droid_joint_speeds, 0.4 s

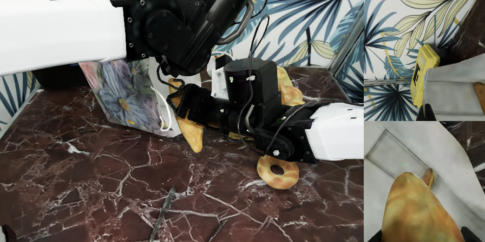R joints 44 87 45 18 -3 46, 318 17 172, 61 68 -41, 29 -67 -68, 73. L joints -53 98 92 -39 -63 33, 374 62 307, 90 27 -33, -24 -33 -92, 2. Camera -36 11 511, 67 2 -74, 4 -100 1

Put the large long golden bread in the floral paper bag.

[0.01, 0.25, 0.24, -0.01, 0.01, 0.02, 0.25, 0.00, 0.00, 0.00, 0.00, 0.00, 0.00, 1.00]
